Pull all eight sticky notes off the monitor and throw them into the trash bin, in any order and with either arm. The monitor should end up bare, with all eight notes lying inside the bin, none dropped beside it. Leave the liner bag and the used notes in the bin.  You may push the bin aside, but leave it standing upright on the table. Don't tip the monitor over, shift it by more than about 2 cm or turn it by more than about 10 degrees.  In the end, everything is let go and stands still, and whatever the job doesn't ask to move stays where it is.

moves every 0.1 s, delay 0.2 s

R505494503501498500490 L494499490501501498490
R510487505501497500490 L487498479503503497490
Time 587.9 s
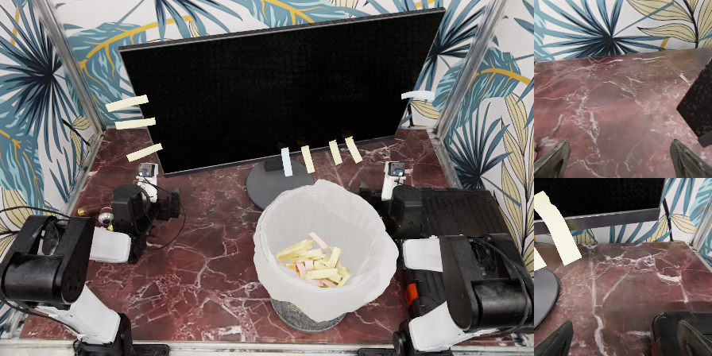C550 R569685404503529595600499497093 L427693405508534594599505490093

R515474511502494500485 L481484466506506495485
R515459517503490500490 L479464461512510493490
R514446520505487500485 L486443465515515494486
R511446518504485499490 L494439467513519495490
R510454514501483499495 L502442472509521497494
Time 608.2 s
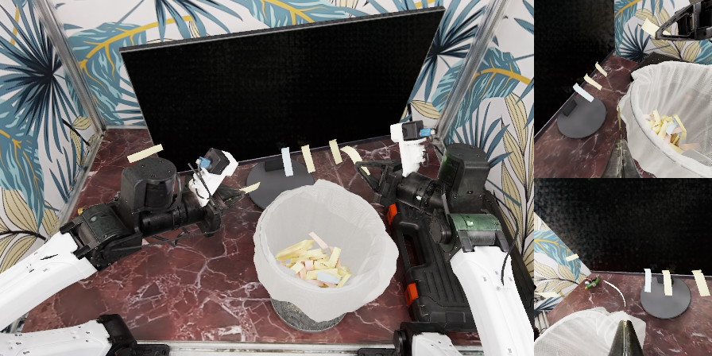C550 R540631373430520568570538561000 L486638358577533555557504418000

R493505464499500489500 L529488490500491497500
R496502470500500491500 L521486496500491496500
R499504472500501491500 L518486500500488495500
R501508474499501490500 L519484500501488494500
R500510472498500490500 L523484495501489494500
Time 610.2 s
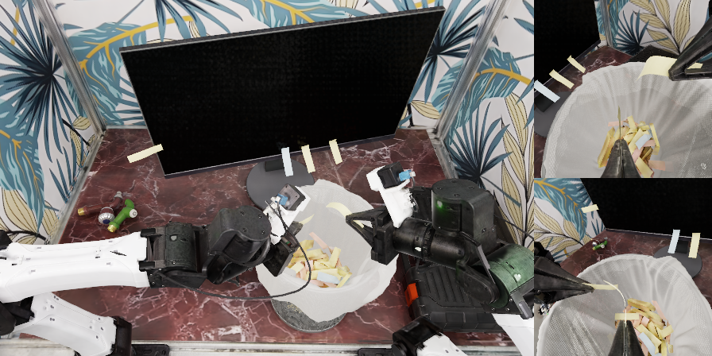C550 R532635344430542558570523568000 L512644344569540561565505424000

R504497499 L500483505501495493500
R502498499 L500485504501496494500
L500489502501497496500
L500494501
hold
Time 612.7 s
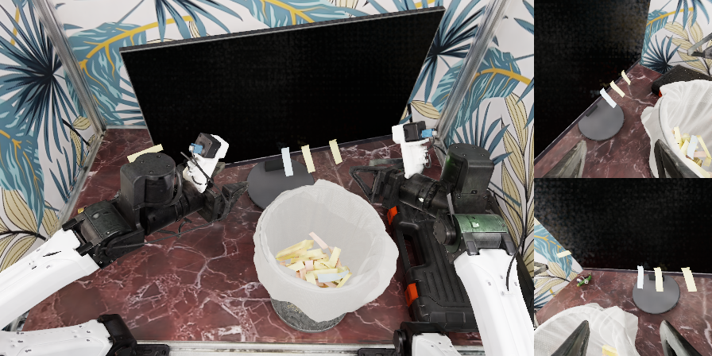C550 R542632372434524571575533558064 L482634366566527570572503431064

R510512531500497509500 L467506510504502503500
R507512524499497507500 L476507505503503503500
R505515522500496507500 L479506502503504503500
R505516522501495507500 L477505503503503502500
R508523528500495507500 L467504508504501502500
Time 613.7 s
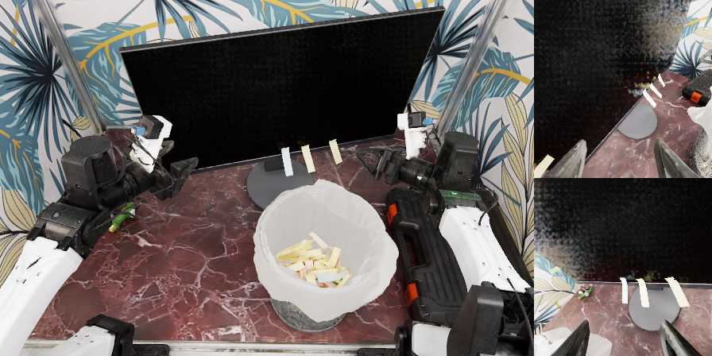C550 R549642394428516568565548559064 L455631378557521579580510440064

R503527515501496503500 L482505502504505501500
R502525515503496502500 L479508503504505500500
R503533519503496502500 L467510508504502500500
R503529513501497502500 L479511504502504500500
R503529512502498501500 L483515501502507499500
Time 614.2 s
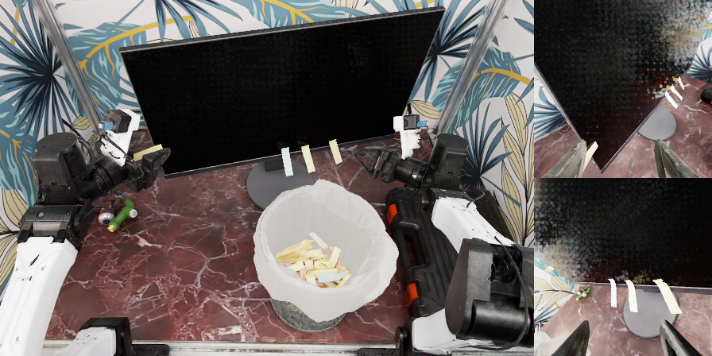C550 R550652402425513565562550561064 L440630383551516584584512447064

R502527512504497501500 L481519500502508498500
R502532516504497501500 L474525502502507498500
R501530511502498501500 L483521501502507498500
R500524508503498501500 L494520497502510498500
R499518506504498500500 L499518494502511499500
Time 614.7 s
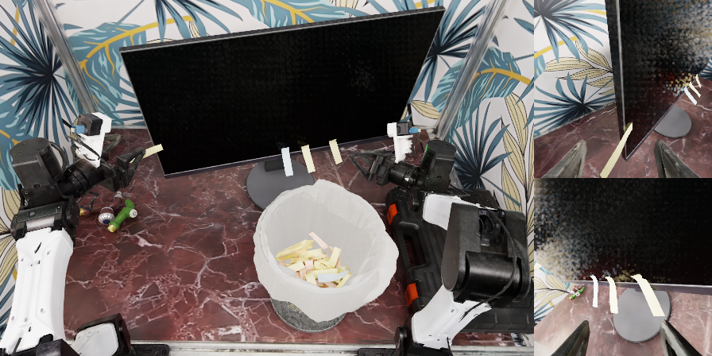C550 R551662409424511564560551562064 L428635387549514586586509450064

R500520507503498500500 L497520494501510498500
R500521506 L497522495500509498500
R500517504 L499520494500509498500
R499511502502498500500 L502514494501507499500
R498509502 L504512494501507500500
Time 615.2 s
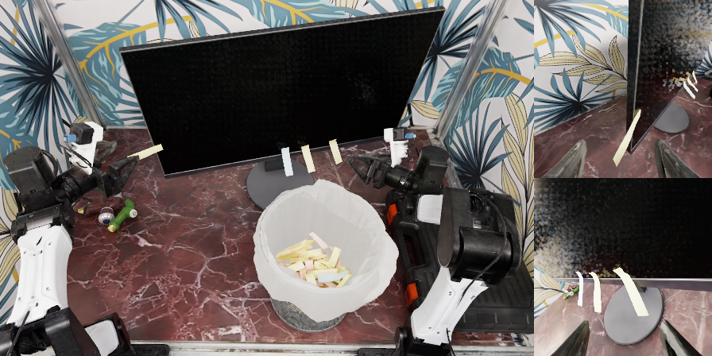C550 R552670413424510564559550563064 L423642388554512583583506445064

R498510503 L505513494500506500500
R497511504 L504516495499506499500
R497511504501498501500 L503519496498506498500
R497511504 L502519496498506498500
R497509503 L502516495499505499500
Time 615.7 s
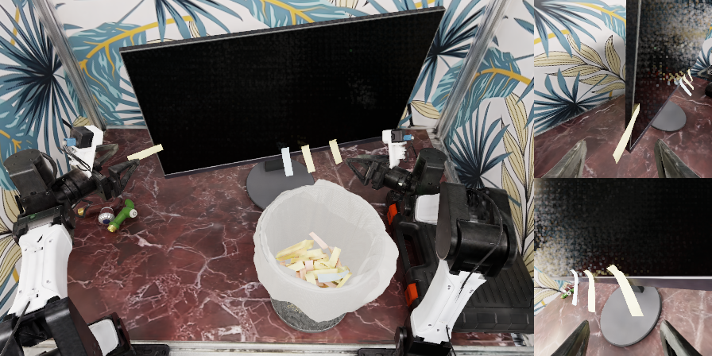C550 R551672414424509564559549564064 L423643388558511581581506442064

R498507502 L503512494499504499500
R499504501 L503509493500504500500
R500505501 L503509493499504500500
R499506500 L503509493499503500500
R499507500 L503509494499503499500
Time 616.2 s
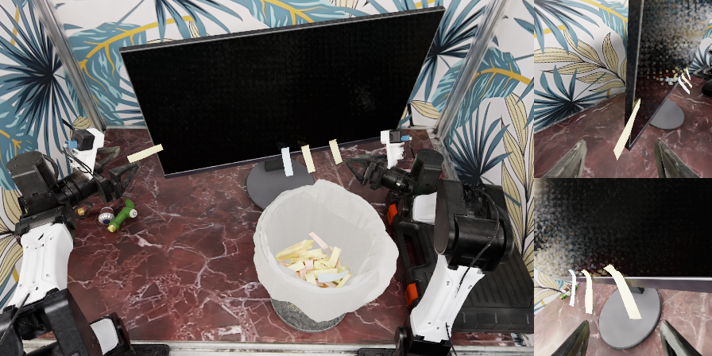C550 R551673415423508563558548565064 L423646389559511580580505440064

R499506500 L503509495499503499500
R499504499 L502505496
R499502499 L501500498
hold
hold
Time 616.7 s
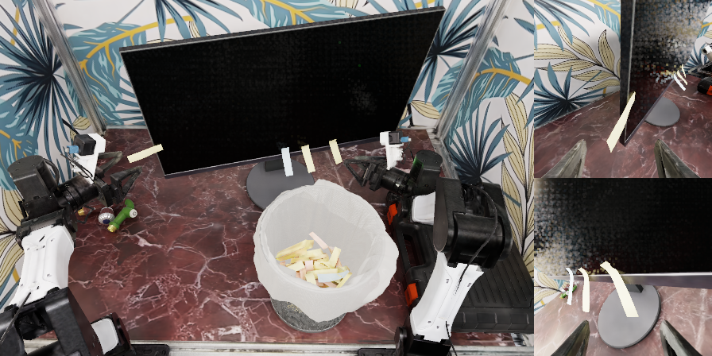C550 R551674416423508563558549565064 L423648387562511578578504438064

hold
hold
R493502505 L504501507
R486502510 L509503514
R483502515 L512504520
R484500517 L512505522498498499500
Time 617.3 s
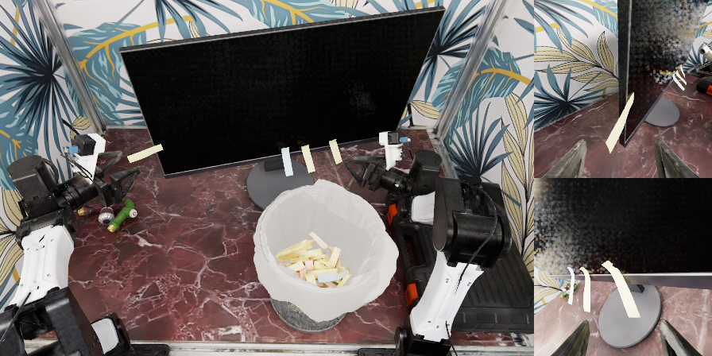C550 R549675416422508562557549566064 L424648388562511577577505437064

R490498513501503499491 L509503516498496499491
R493496507501504500491 L508500510499495499491
R496495501500504500476 L509498503500496499477
R498494497500504500481 L509499498499496499481
R501495496500503500471 L506498497500496499471
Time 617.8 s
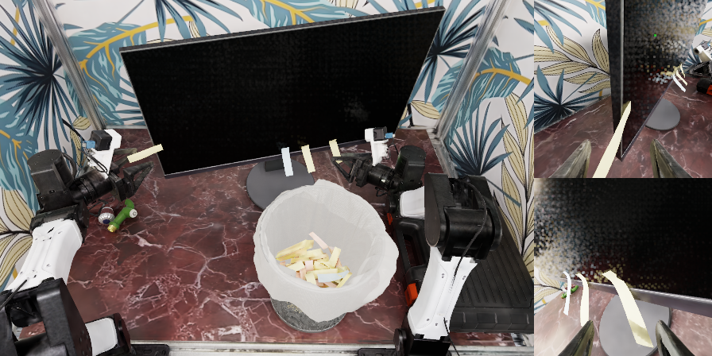C550 R542675419421508560556548567052 L430650392564512576576505435052

R503495496500503500481 L502497499500497500480
R504492496501503500471 L499499500499497499471
R505491496501503500480 L497499500498497499481
R510491493501503500493 L495499496498497499495
R519492496500506499500 L491498494498497499500
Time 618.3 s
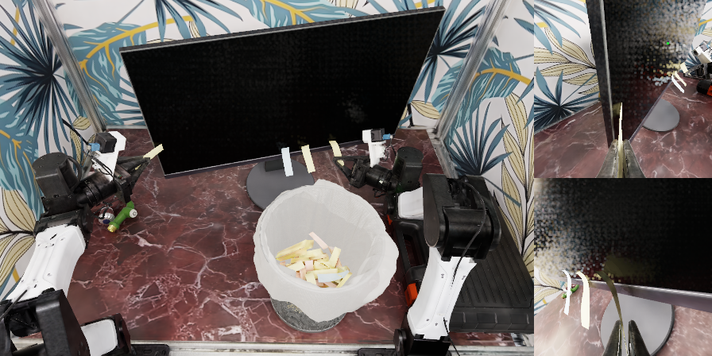C550 R540676418420508559555549568003 L432650391563511577576506436003

R522483489500505499500 L487498488499497499500
R523474483500505498500 L484498484498498499500
R516465476500503497500 L500499482497499500500
R509462471500501497500 L517498481496501500500
R506470473498500497500 L525498483496502500500
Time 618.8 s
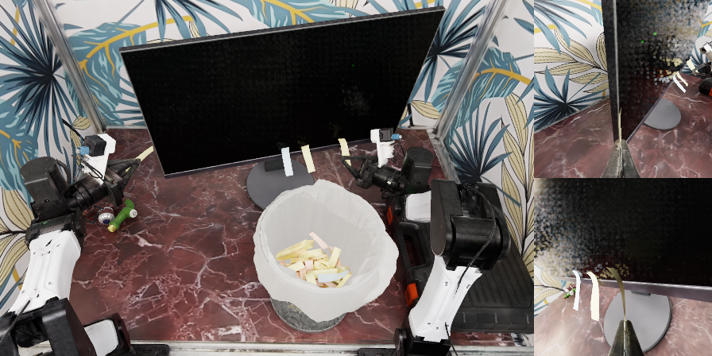C550 R545671415422508562557548566000 L427648387560510579579506439000

R505477473496500497500 L531500486494501500500
R504482474494501497500 L533503490492500500500
R503479472495501497500 L538503492491499501500
R502483478496501498500 L524502496492497501500
R502481478497501498500 L522498496492495501500
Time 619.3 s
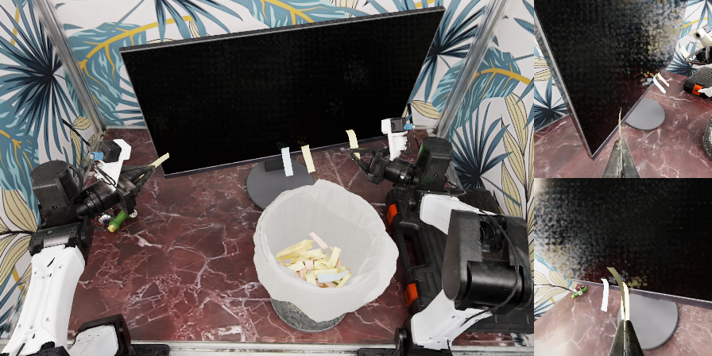C550 R546656406422509562559545568000 L440646380566512574574507433000

R501480476497501497500 L523493496493495502500
R501472472499502497500 L533489492494498502500
R499466469501502496500 L535487490494499503500
R498466468501503495500 L532488490494497503500
R497472468500504495500 L531489490493497503500
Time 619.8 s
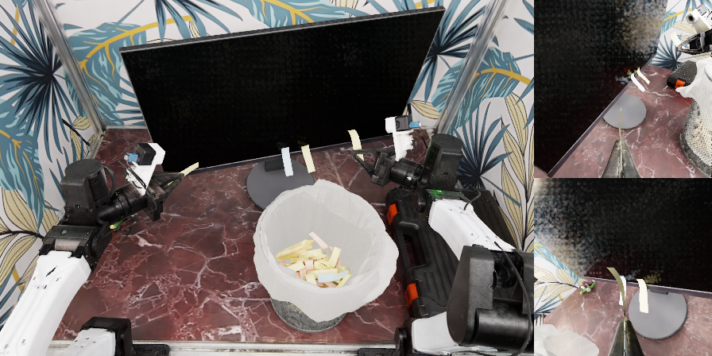C550 R545649398422512561559545567000 L453646375570519569569505428000

R499485478498504496500 L517493496494495502500
R497489476498503496500 L516494497494495502500
R496491473497504495500 L520493494494495503500
R494486466498504494500 L531489487494498503500
R495485472501504494500 L521488492496497502500
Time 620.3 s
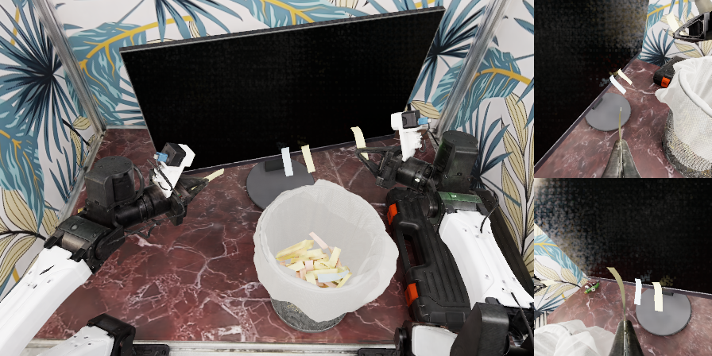C550 R543638387423514563562541567000 L468644369573527563565504424000

R496488472501504493500 L517490494496494502500
R495497471498504493500 L520492493495494502500
R493499464497504492500 L531490487495496502500
R496497471498504493500 L521489492497495501500
R498498470499504492500 L519490495498492501500
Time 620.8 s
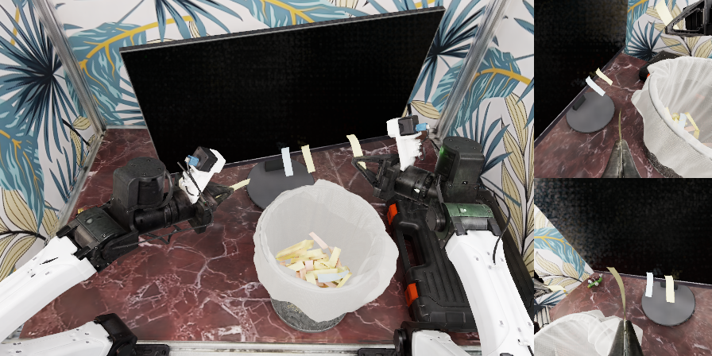C550 R539633375425519563565537567000 L482642361575533557560503420000

R499503470497504491500 L521490493498491501500
R496506463497504490500 L531489488498492500500
R499504471498504491500 L521489493498492499500
R502506470498504490500 L519491496499489498500
R504508473497504490500 L519490496500488498500
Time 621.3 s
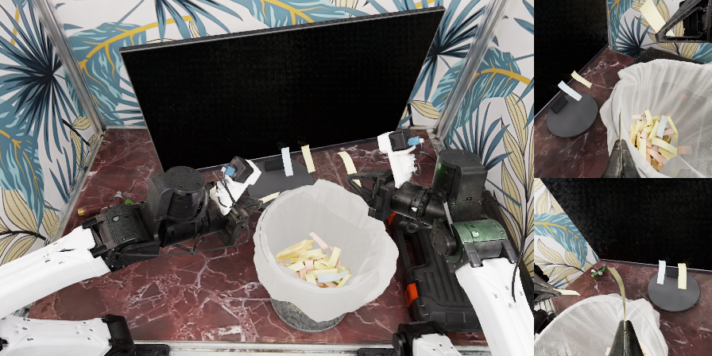C550 R534631362426525562567532567000 L495641353575538554557503418000

R504510471496503490500 L524490492501490497500
R504510473497502491500 L522489493501491496500
R507507481498504492500 L512486501501490495500
R508507485498504493500 L510483502502490494500
R509505487499503494500 L510483501502491494500
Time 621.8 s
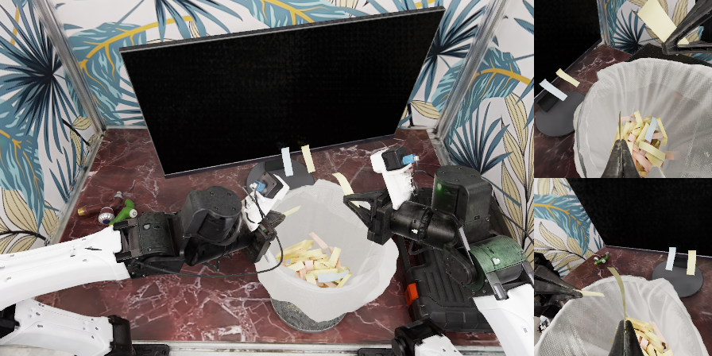C550 R531632351427533560568527568000 L505643348572541557561504421000

R509504487500503495500 L511485499502493494500
R508502488500502496500 L509487500501493495500
R506501488501502496500 L508486500501493495500
R507500489501502497500 L508485500502494494500
R507500489501502497500 L508486499502494494500
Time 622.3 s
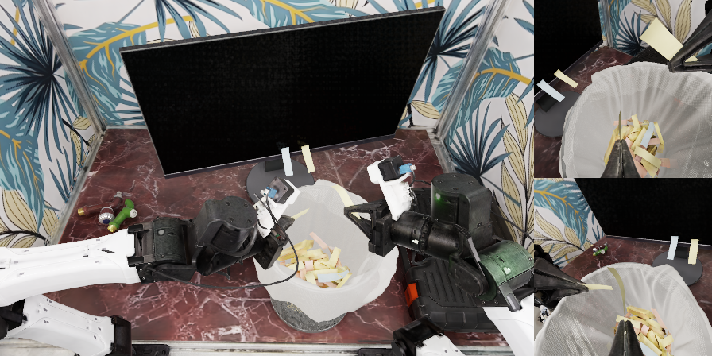C550 R531634347429538559569525568000 L508643346570540560564504423000

R508500491500503497500 L507487500502495495500
R507499493501502498500 L505489501501495495500
R507499495 L503489502501495496500
R508499497501503500500 L502487503501495495500
R507499497 L502488502501496496500
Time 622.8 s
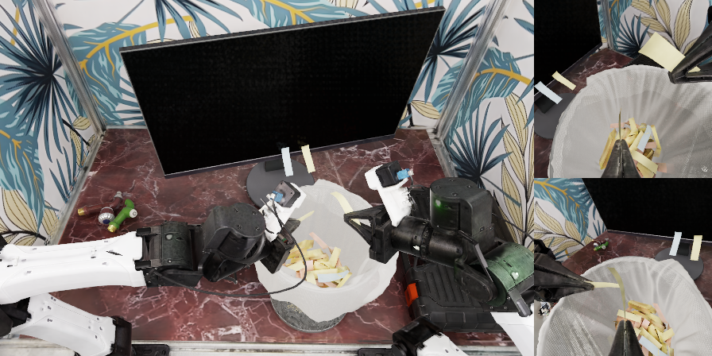C550 R531635344429541557569523569000 L511643345569538561565504424000

R507499497 L502488502501496496500
R506499497 L502488502501496496500
R505499498 L502489502500497496500
R503500499 L501492502500498497500
R502500500 L500496501
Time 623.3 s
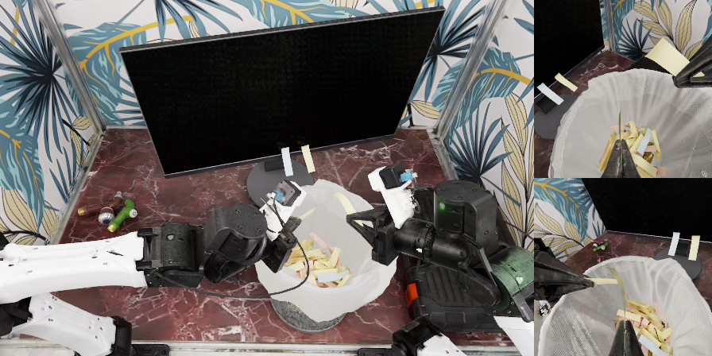C550 R532634343429540558569523568000 L511641345568536563567503426000

hold
hold
hold
hold
R500498502501500500528 L493498503500500501528
R499497504501500501528 L485496506500500501528
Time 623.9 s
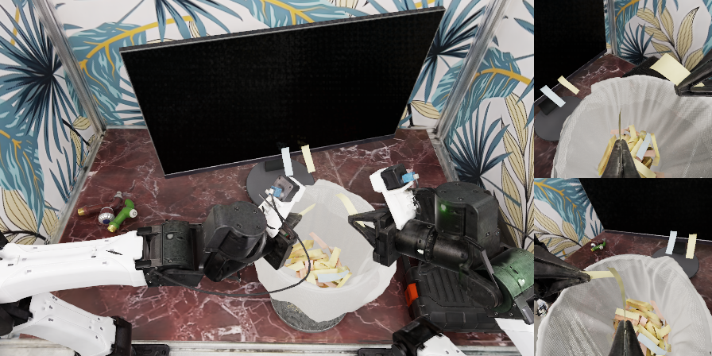C550 R533635343430541559571522567000 L512639345568535565568502427000

R499494510502501502535 L472491512499500501535
R498492516503500503517 L461486515499500501517
R496491517504499503509 L462487513499500502509
R495490525506498505517 L463490510499502503516
R494489530507497507516 L464493510499503505516
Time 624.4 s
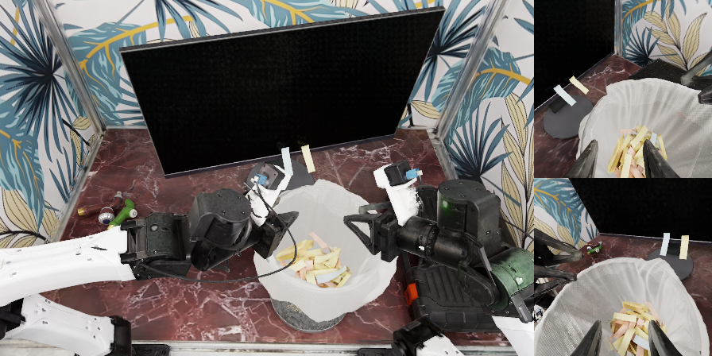C550 R535634346433540563573523564042 L504636350566534567571500430043

R496489536508497508509 L461495512499503506509
R496495540507495509506 L463493509499504505517
R496498542506493510506 L468493505499505504516
R497498542506493511500 L472495503499506505509
R498498541505492512500 L478498501498506505518
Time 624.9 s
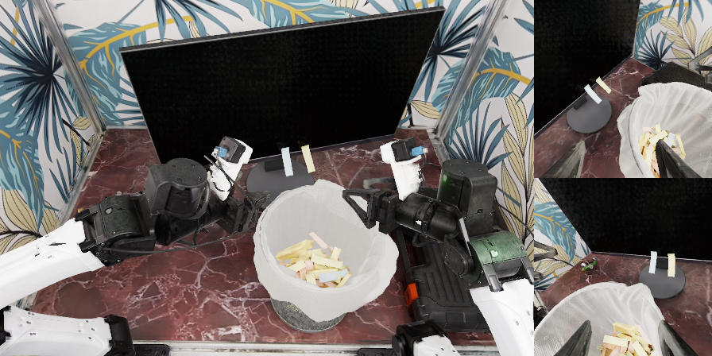C550 R537631359433531568575527561062 L490630358563535569574500432070

R499499540505492513500 L482499499498506504518
R499499536504492512500 L486500497499506503510
R499504536502493512500 L491502495499505503500
R499505536502493512500 L495502494500505502500
R500507533501494512500 L498501493500504502500
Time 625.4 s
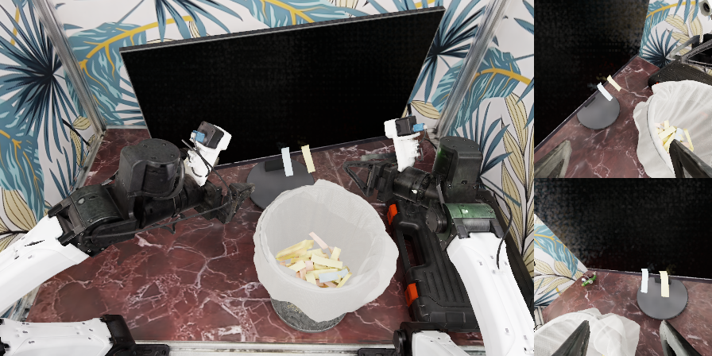C550 R539634378428522566569536562063 L482628361563537568573500432092

R499514533500494511500 L497501494500504502500
R497518531499494511500 L496501495500503502500
R496518528499494509500 L497500495500503501500
R494525525499495508500 L497499496
R493529523500495508500 L498499498
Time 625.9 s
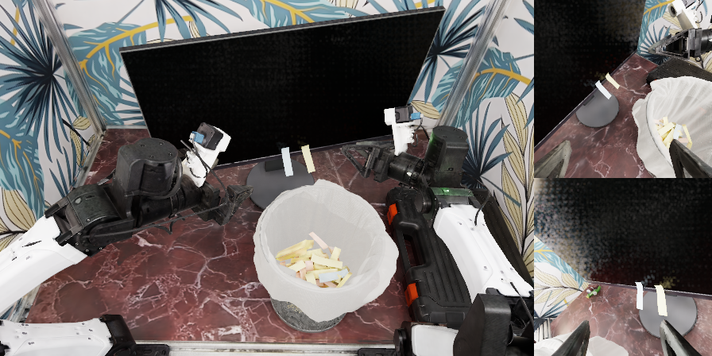C550 R541638391424514564562546564063 L482628361564538566572500430092

R492529519500496507500
R490533517500496506500
R488534514502496505500
R487530510503496504500
R486535509503497503500
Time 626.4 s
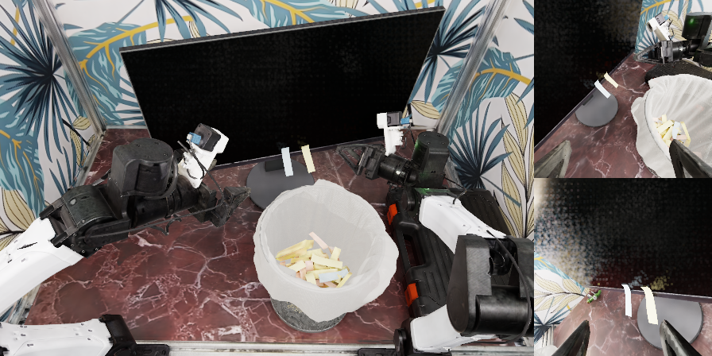C550 R540651403422510561555555562063 L481628360565539565570501429092

R487533508504497503500
R487532508504498503500
R489529506504498502500
R490523504504499502500
R491518502505499501500
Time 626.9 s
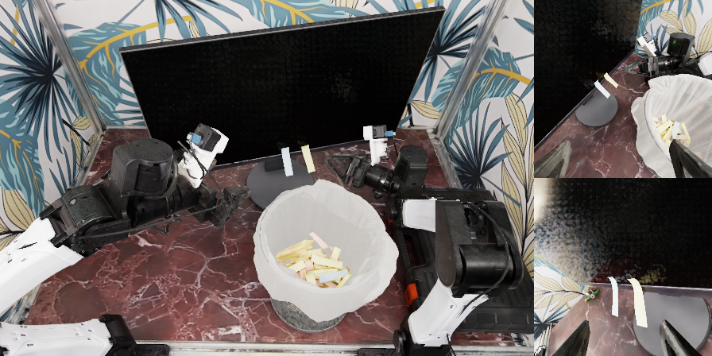C550 R536664407419506558551558564063 L481628360565539565570501429092

R492518501504499501500
R494517499
R494516499
R494516499
R493517499
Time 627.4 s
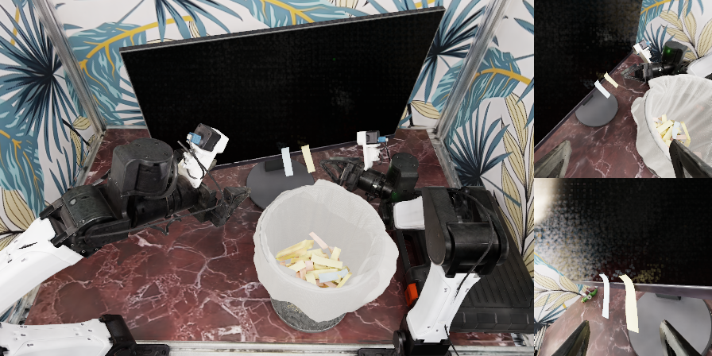C550 R534669410418502558549555567063 L481628360565539565570501429092

R493518499
R493517500499500501500
R495514499
R496512498
R497510497
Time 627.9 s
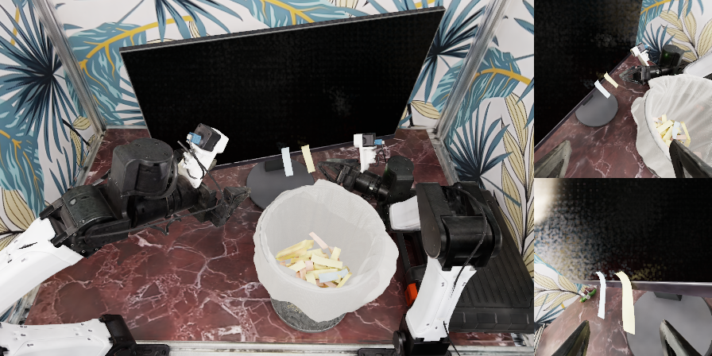C550 R532671411418501558549555568063 L481628360565539565570501429092

R497509497
R497511497
R497511497
R498511497
R499508497
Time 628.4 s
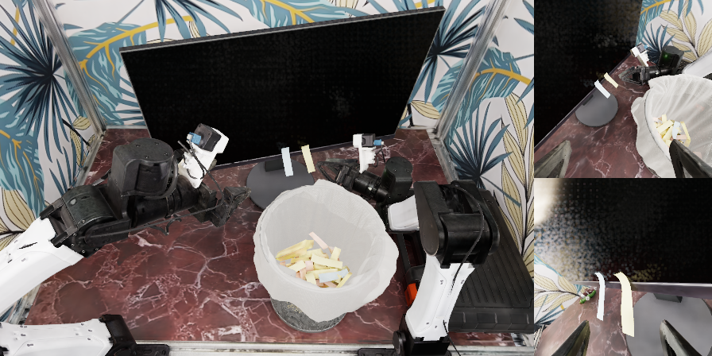C550 R532672411418500558549555568063 L481628360565539565570501429092

R500504498
hold
hold
hold
R492501505
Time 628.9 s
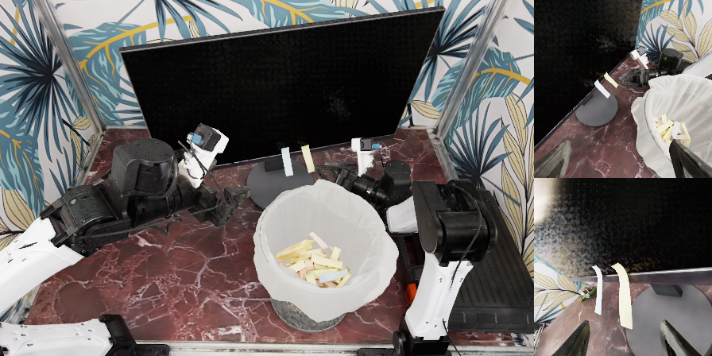C550 R531674410418501558548556567063 L481628360565539565570501429092

R485501510
R481500514
R482496518
R489494516501501500492
R493496512501501499492
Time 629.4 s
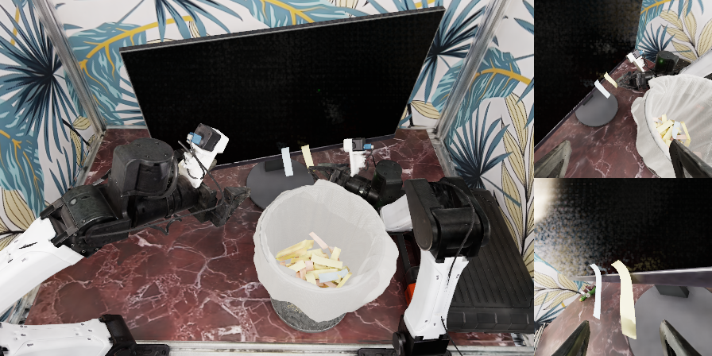C550 R526676411417502556547556568063 L481628360565539565570501429092

R497498507500501499476
R499498505500501499480
R501498504500501499471
R502498503500500499481
R502497502501500499471
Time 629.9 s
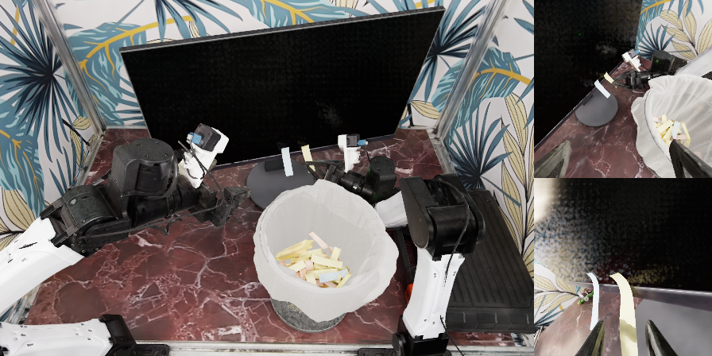C550 R524675414418501557548556568033 L481628360565539565570501429092

R503497502501500499480
R508497499501500499494
R515498498
R521489493498501499500
R527479489497500499500
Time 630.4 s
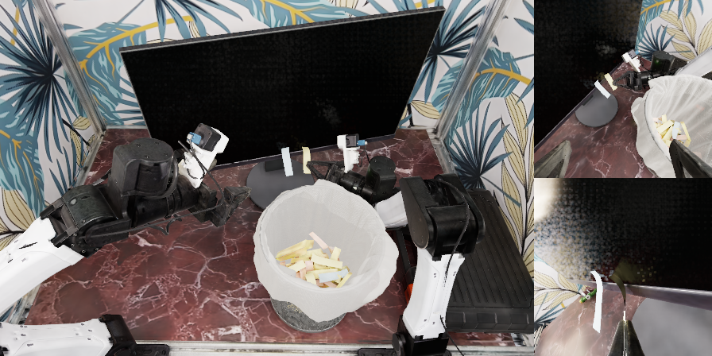C550 R523675413417501555547555569001 L481628360565538565570501429092

R528458483498498499499
R524445477499495499500
R519444471497494498500
R515449470495493497500
R510451469495495496500
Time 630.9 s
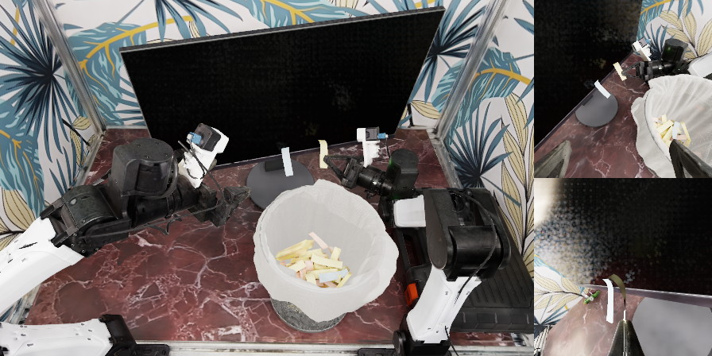C550 R533666410418502558549556567000 L481628360565538565570501429092

R507449468497496495500
R502450461499499494500
R499452456501500492500
R496463455501502491500
R495472457502504490500
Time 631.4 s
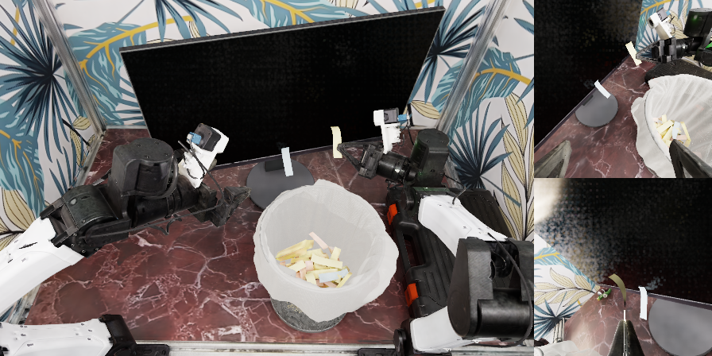C550 R537643397417506555549553569000 L481628360565538565570501429092

R493481461501505490500
R493488460500506489500
R494490459501506488500
R495491459502506487500
R497494457501506486500
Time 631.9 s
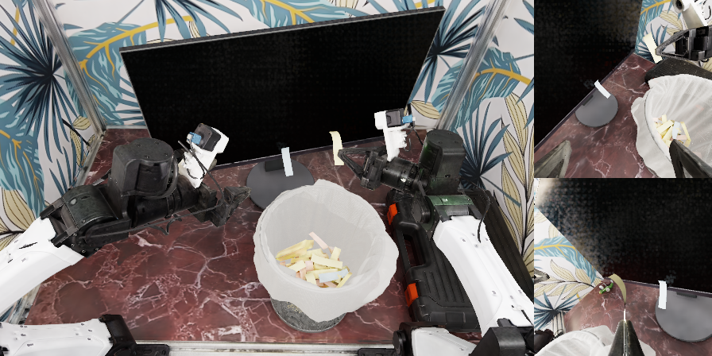C550 R533633381420513558557545569000 L481628360565538565570501429092

R499498457500506486500
R500502456499506485500
R503505456499505485500
R506506460498504486500
R510506466498504487500
